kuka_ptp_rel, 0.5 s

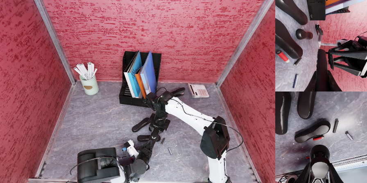R joints 41 117 106 -83 -11 68, 263 -35 133, -17 8 -98, -46 -89 1, 33. L joints -76 103 18 73 -47 -99, 204 2 109, 87 -47 -13, 12 -6 99, 20. Camera -111 81 910, 65 -1 -76, -1 -100 1

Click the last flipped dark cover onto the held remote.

R: PTP_REL {A1 -0.23, A2 0.00, A3 0.10, A4 -0.11, A5 0.02, A6 -0.25}
R: GRIP(26.6)
L: GRIP(0.0)
